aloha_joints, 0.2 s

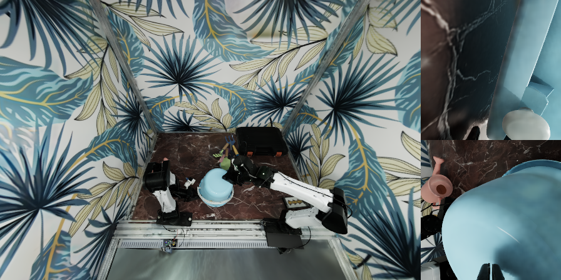R joints 59 78 64 -33 -7 71, 184 32 210, 23 64 -73, -9 -74 -67, 4. L joints 11 102 19 -33 65 23, 131 176 24, 0 -92 -38, 10 -38 92, 17. Camera -133 90 914, 64 4 -77, 6 -100 0
[0.200, 1.777, 0.339, -0.570, 1.138, 0.396, 0.19, 1.022, 1.364, 1.121, -0.581, -0.129, 1.235, 0.04]

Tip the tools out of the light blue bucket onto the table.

[0.234, 1.775, 0.335, -0.602, 1.124, 0.429, 0.17, 1.018, 1.369, 1.052, -0.494, -0.130, 1.236, 0.04]
